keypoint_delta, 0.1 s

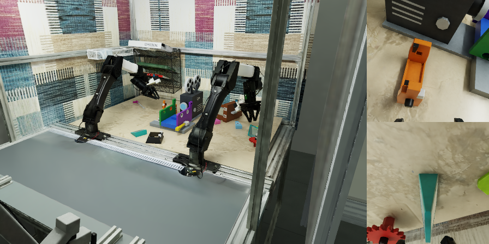R 356 481 1235, 14 96 -22, 84 1 55, 35. L -173 472 1598, 78 53 -34, -25 -23 -94, 40. Camera 576, 0 37 93, 100 0 0

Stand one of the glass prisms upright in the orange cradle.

R500500500496500497504500502 L497504510500502502512482510
